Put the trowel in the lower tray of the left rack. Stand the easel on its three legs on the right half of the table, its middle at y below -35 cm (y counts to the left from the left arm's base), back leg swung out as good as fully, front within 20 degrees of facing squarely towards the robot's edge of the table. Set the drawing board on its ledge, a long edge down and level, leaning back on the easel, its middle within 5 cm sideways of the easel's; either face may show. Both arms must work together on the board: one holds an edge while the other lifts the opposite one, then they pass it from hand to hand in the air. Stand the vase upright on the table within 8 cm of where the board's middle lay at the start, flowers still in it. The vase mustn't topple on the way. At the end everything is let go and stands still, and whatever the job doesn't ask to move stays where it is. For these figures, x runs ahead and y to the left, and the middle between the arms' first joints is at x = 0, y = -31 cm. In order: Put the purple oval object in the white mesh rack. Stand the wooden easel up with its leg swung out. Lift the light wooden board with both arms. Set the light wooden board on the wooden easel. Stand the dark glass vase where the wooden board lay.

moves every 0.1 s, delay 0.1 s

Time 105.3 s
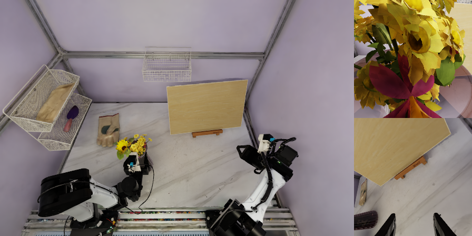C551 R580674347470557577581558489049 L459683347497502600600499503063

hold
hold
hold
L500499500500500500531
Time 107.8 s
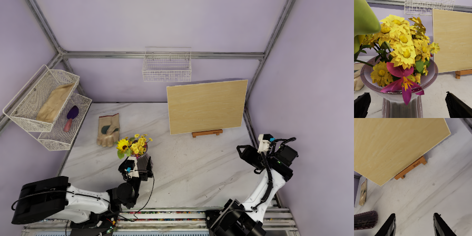C551 R580674347470557577581558489049 L461679339508503600600497493093

L493501485497501502500
L493501487
L492503491498499503500
L494503492499499503500
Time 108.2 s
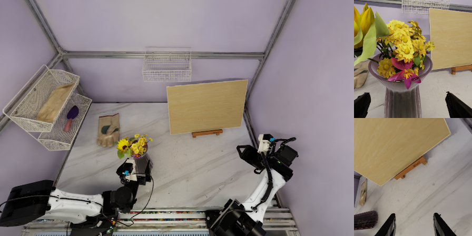C551 R580674347470557577581558489049 L461678334511505599599497489093

L494501492
L495499492499499500500
L494497492499499500500
L494496494
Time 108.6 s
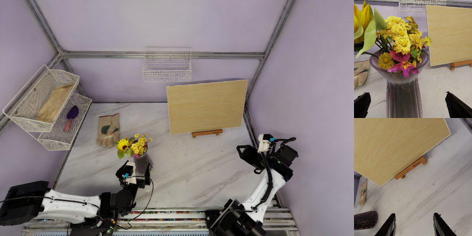C551 R580674347470557577581558489049 L461679332513507599599500487093

L495496497
L497496499
L497494500501498497500
L498493500501498497500
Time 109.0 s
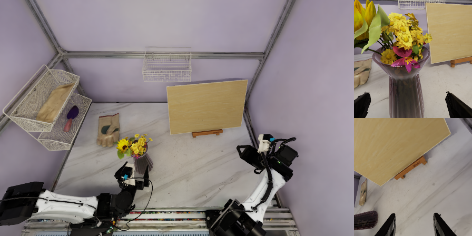C551 R580674347470557577581558489049 L460679331514508599599502486093

L498493500501498496500
L498493500501498496500
L499494500501498497500
L500495500
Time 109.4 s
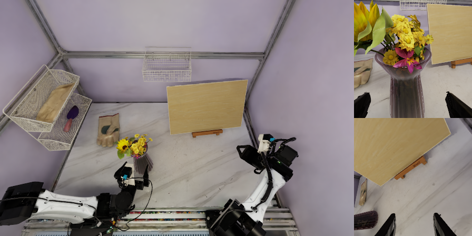C551 R580674347470557577581558489049 L459679331512508599599501488093

L500497500
hold
hold
hold
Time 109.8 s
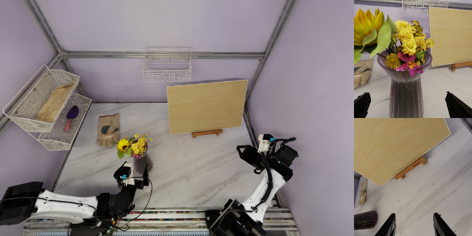C551 R580674347470557577581558489049 L459678331511507599599499489093

hold
hold
hold
hold
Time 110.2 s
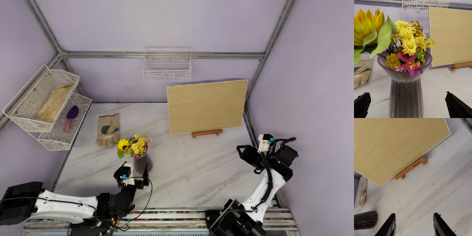C551 R580674347470557577581558489049 L459677331511507599599499489093

hold
hold
hold
hold
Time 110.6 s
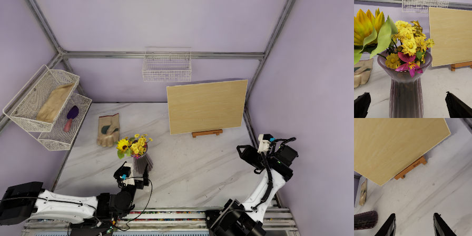C551 R580674347470557577581558489049 L459677331511507599599499489093

hold
hold
hold
hold
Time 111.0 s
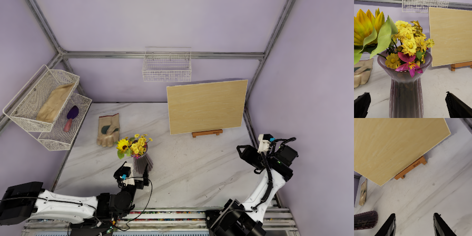C551 R580674347470557577581558489049 L459677331511507599599499489093

done
